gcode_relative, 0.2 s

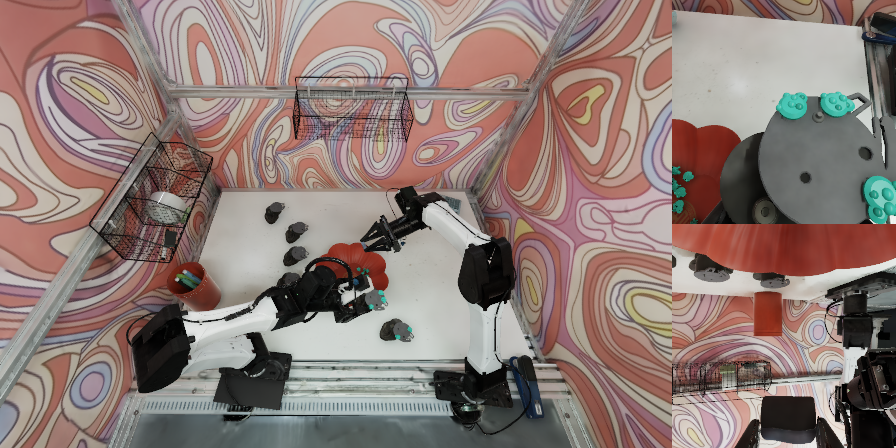R 329 13 193, -34 85 -41, -93 -38 -1, 30. L 167 9 156, 28 -83 -48, -95 -31 -2, 55. Camera -143 55 895, 61 7 -79, 10 -99 0

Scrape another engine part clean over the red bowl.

T1 G91 G1 X0.0 Y0.0 Z0.0 A0.0 B0.0 C0.0 S0.0
T2 G91 G1 X50.3 Y24.6 Z-10.6 A1.9 B0.8 C-2.4 S15.2
